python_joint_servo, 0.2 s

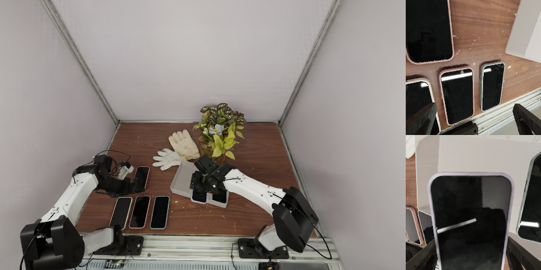R joints 45 86 60 -39 -6 52, 228 -41 112, 20 37 -91, -4 -92 -38, 77. L joints 10 70 48 -65 28 9, 200 263 114, 12 -45 -88, -2 -89 45, 94. Camera -111 -77 880, 65 3 -76, 2 -100 -2
right.servo_j([0.788, 1.499, 1.040, -0.688, -0.111, 0.912])
right.gripper.move(0.077)
left.servo_j([0.183, 1.215, 0.830, -1.142, 0.490, 0.160])
left.gripper.move(0.094)

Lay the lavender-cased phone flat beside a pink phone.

right.servo_j([0.779, 1.382, 0.942, -0.528, -0.183, 0.983])
right.gripper.move(0.035)
left.servo_j([0.097, 1.223, 0.880, -1.153, 0.680, 0.041])
